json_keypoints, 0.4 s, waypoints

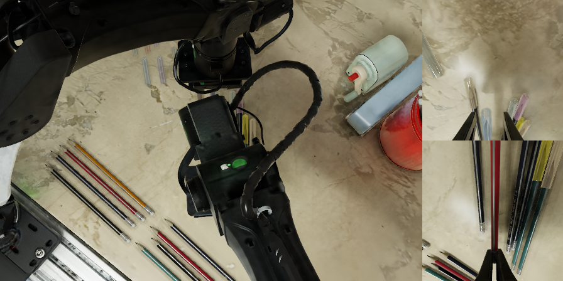R 233 55 48, 5 8 -100, 67 -74 -3, 6. L 361 167 40, -8 -5 -100, 66 -75 -1, 29. Camera 150 14 756, 19 14 -97, 61 -79 0
{"right": {"points": [227.2, 45.8, 167.0, 224.4, 65.0, 47.9, 241.7, 45.7, 47.2]}, "left": {"points": [369.7, 173.2, 159.1, 376.9, 148.6, 39.3, 344.3, 185.8, 39.9]}}

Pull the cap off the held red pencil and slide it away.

{"right": {"points": [227.2, 45.9, 166.2, 226.2, 62.6, 47.0, 239.7, 47.8, 46.5]}, "left": {"points": [369.6, 173.2, 159.1, 375.6, 150.0, 39.3, 345.6, 184.4, 39.8]}}
